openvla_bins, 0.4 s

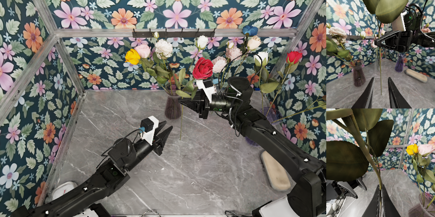R 68 -27 672, -99 -8 11, 13 -75 64, 4. L 12 65 683, 71 -60 37, 70 54 -47, 29. Camera 886, 0 -63 -77

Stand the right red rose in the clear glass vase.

150 102 124 134 153 163 0 94 145 124 118 114 124 80
